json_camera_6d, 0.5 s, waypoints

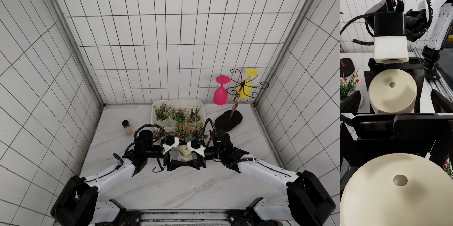R 68 204 760, -94 23 26, 1 -74 67, 59. L 63 176 725, 99 8 9, -1 75 -66, 92. Camera 905, -2 -66 -75
{"right": {"position": [0.068, 0.204, 0.760], "rotation": [-0.343, -0.634, -0.693, 0.006, -0.739, 0.673], "gripper": 0.059}, "left": {"position": [0.063, 0.176, 0.725], "rotation": [0.120, -0.655, -0.746, -0.007, 0.751, -0.660], "gripper": 0.092}}

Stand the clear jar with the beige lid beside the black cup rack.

{"right": {"position": [0.183, 0.160, 0.779], "rotation": [-0.309, -0.706, -0.637, 0.308, -0.708, 0.636], "gripper": 0.018}, "left": {"position": [-0.029, 0.151, 0.745], "rotation": [0.118, -0.693, -0.711, 0.247, 0.714, -0.655], "gripper": 0.093}}
